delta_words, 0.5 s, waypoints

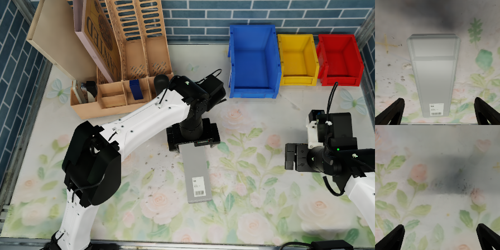R 286 728 276, 2 90 43, 100 0 -5, 87. L -7 761 320, 6 99 -9, 99 -5 13, 88. Camera 837, -3 89 46, 100 4 0

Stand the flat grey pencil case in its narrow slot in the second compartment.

R down 1 tipaway 0 open 1 L left 8 down 2 near 6 tipnear 2 tipleft 2
